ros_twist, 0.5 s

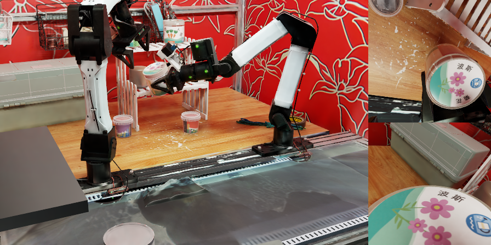R 274 19 208, 70 68 -23, 71 -61 36, 81. L 246 98 293, 21 -40 -89, 51 -73 45, 90. Camera -1078 549 550, 86 -40 -33, -42 -91 0

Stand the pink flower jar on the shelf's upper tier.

right_twist: {linear: {x: 0.172, y: -0.107, z: 0.196}, angular: {x: 0.52, y: -0.08, z: -0.94}}
right_gripper: {position: 0.070}
left_twist: {linear: {x: -0.005, y: 0.088, z: 0.007}, angular: {x: 0.80, y: -0.64, z: -1.23}}
left_gripper: {position: 0.091}
